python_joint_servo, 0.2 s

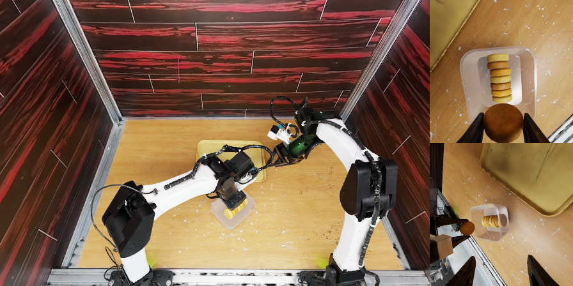R joints 7 113 100 -78 -41 -19, 351 -143 175, -12 65 -75, 40 -65 -64, 57. L joints -51 101 80 -53 2 1, 239 5 121, 13 -22 -97, -79 -61 3, 41. Camera -116 57 885, 62 1 -78, 1 -100 -1
right.servo_j([0.121, 1.980, 1.749, -1.360, -0.722, -0.332])
right.gripper.move(0.057)
left.servo_j([-0.892, 1.766, 1.393, -0.933, 0.032, 0.017])
left.gripper.move(0.041)

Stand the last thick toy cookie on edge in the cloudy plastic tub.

right.servo_j([0.084, 2.011, 1.777, -1.408, -0.658, -0.396])
right.gripper.move(0.058)
left.servo_j([-0.908, 1.903, 1.495, -1.176, 0.003, -0.071])
left.gripper.move(0.034)
